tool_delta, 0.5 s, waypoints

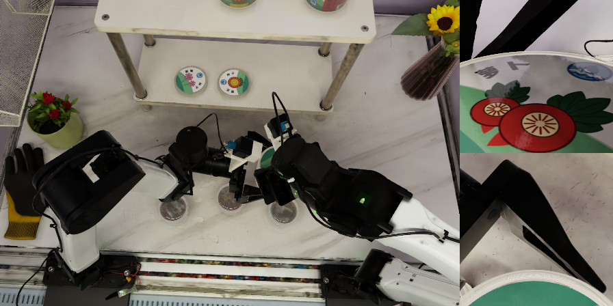R 95 672 238, -29 78 56, 89 0 46, 83. L 94 719 237, 98 1 -18, -18 -2 -98, 91. Camera 868, 0 93 36, 100 0 0

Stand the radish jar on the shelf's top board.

R499500500500500499460 L502501500501501501501
